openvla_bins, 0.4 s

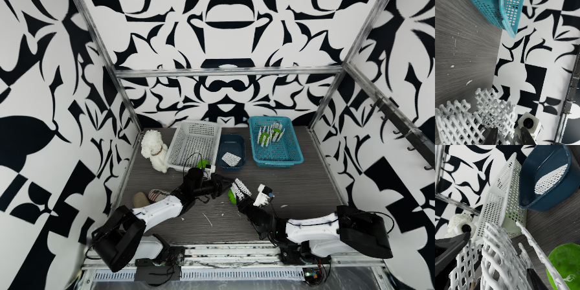R 98 209 803, -41 -58 70, 54 47 70, 34. L 59 164 802, 91 -9 39, 18 -77 -61, 17. Camera 907, 0 -63 -78

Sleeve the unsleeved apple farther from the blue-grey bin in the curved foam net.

137 141 113 128 127 128 94 128 128 128 128 128 128 31
